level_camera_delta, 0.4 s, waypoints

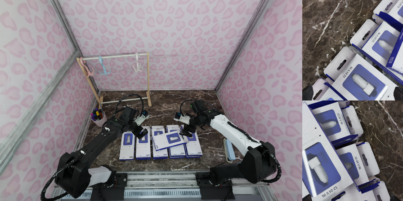R 204 727 387, -45 87 18, 31 -3 95, 97. L -64 725 384, 44 82 36, 65 -1 -76, 98. Camera 876, 0 77 64, 100 0 0

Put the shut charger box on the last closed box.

R602482527493569499501 L612510478503533505501
